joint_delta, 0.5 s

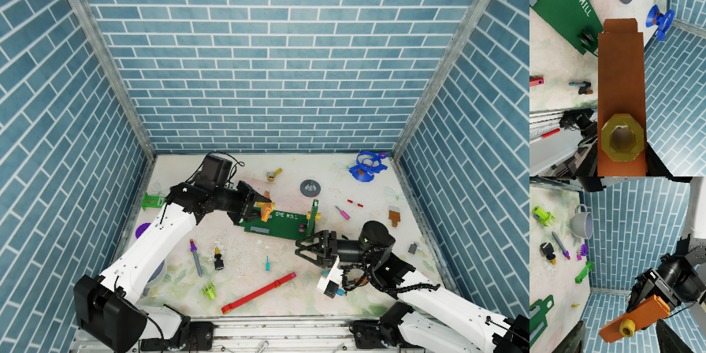R joints 34 54 23 23 -50 -100, 165 -38 252, 10 99 -7, -7 8 99, 62. L joints -26 78 76 -44 39 -83, 271 55 288, 20 -80 -57, 57 -38 73, 38. Camera -126 62 903, 64 -1 -77, -1 -100 1

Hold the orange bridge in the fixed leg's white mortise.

R504505504525518497501 L455544524315697274486
